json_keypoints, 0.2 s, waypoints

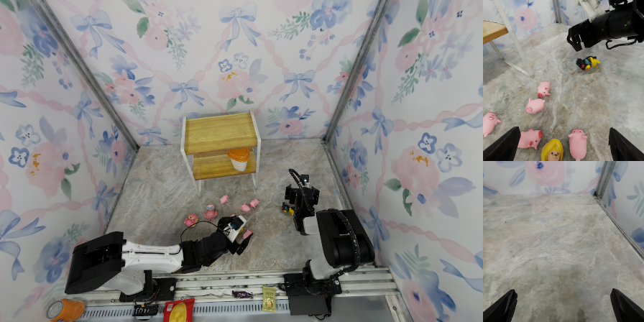R 375 -334 74, 88 -23 -41, -22 -97 7, 92. L 183 -54 124, 66 -65 -38, -73 -67 -12, 91. Camera -100 -71 892, 62 1 -78, -3 -100 -3
{"right": {"points": [268.7, -306.2, 122.9, 386.9, -279.5, 69.8, 362.5, -388.1, 78.1]}, "left": {"points": [104.1, 24.1, 170.1, 142.2, -90.9, 117.3, 223.4, -17.1, 131.0]}}

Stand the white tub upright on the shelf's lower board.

{"right": {"points": [268.7, -306.2, 123.0, 387.0, -279.5, 70.0, 362.5, -388.1, 78.2]}, "left": {"points": [60.8, 46.3, 145.8, 66.0, -71.2, 85.3, 164.4, -20.9, 98.4]}}
